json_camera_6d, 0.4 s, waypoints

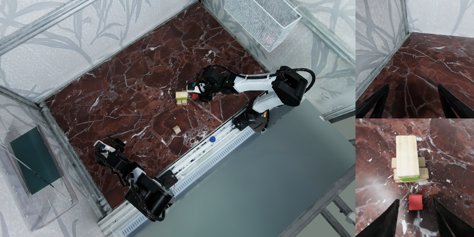R 98 -127 1096, -60 17 78, 2 -97 23, 60. L -357 135 994, -74 -42 53, 59 -78 21, 92. Camera 1064, 0 -26 -96
{"right": {"position": [0.098, -0.127, 1.096], "rotation": [-0.801, -0.152, -0.579, 0.021, -0.974, 0.227], "gripper": 0.060}, "left": {"position": [-0.357, 0.135, 0.994], "rotation": [-0.318, -0.470, -0.823, 0.592, -0.777, 0.214], "gripper": 0.092}}

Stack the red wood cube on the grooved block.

{"right": {"position": [0.097, -0.122, 1.116], "rotation": [-0.841, -0.160, -0.517, 0.023, -0.965, 0.261], "gripper": 0.061}, "left": {"position": [-0.357, 0.135, 0.994], "rotation": [-0.318, -0.470, -0.823, 0.592, -0.777, 0.214], "gripper": 0.092}}
